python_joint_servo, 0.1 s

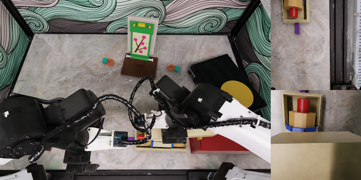R joints 47 79 66 -69 -2 -45, 171 -112 154, 8 13 -99, 100 5 9, 82. L joints -59 69 74 -79 9 31, 93 93 224, 0 -31 -95, -100 2 -1, 93. Camera 11 -5 708, 47 -1 -88, 0 -100 1
right.servo_j([0.829, 1.377, 1.158, -1.200, -0.035, -0.787])
right.gripper.move(0.082)
left.servo_j([-1.023, 1.211, 1.294, -1.379, 0.155, 0.543])
left.gripper.move(0.093)

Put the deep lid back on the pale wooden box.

right.servo_j([0.975, 1.395, 1.153, -1.085, -0.016, -0.589])
right.gripper.move(0.042)
left.servo_j([-1.019, 1.204, 1.285, -1.379, 0.155, 0.545])
left.gripper.move(0.095)
